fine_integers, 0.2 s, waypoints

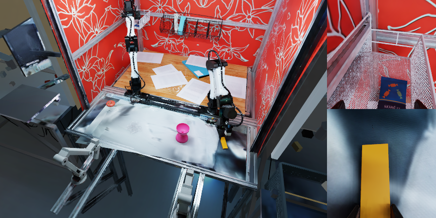R -220 -409 12, -58 -16 -80, -31 95 4, 30. L 527 520 444, 93 20 -29, 21 -98 1, 74. Camera -1101 -305 1031, 68 24 -69, 33 -95 0
-22012,-40924,1224,4071,-24611,865,3011,52667,51966,44426,-24225,-2710,-17916,7361

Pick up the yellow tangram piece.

-22043,-40942,2220,4017,-24668,778,0,51063,51615,44932,-24147,-2659,-17969,7415
